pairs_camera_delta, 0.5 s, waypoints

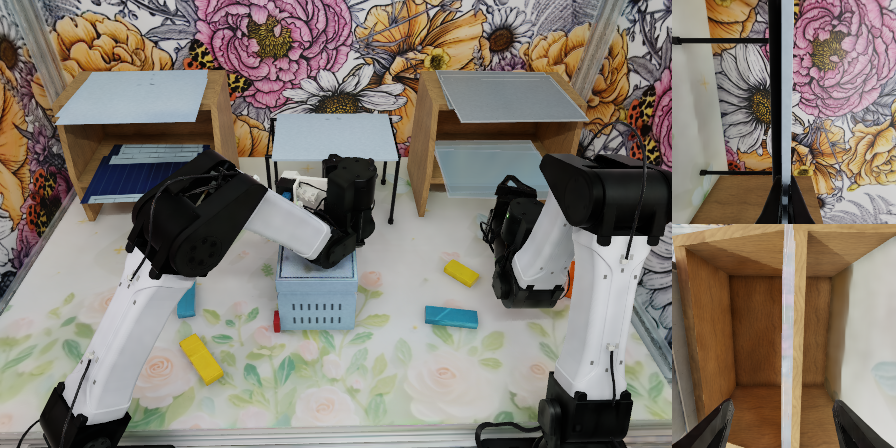R 328 -53 899, 21 -63 75, -2 77 64, 71. L -3 -118 870, -19 -65 74, 2 -75 -66, 5. Camera 664, 2 -75 -66

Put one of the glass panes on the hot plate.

R: position x=+1 y=+0 z=+0 rotation rx=-0.1 ry=+0.0 rz=+0.0 grip=-71 | L: position x=+1 y=+2 z=-1 rotation rx=+0.0 ry=+0.1 rz=+0.1 grip=+37
